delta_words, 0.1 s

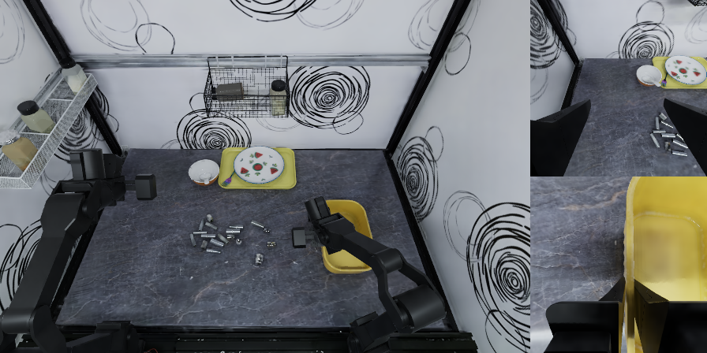R 179 850 452, 8 89 45, 99 -10 2, 2. L -362 605 485, -2 63 77, 100 1 2, 86. Camera 906, 0 77 64, 100 0 0

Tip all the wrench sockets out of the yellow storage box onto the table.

R left 1 down 5 near 1 tipaway 0 close 2 L tipaway 0
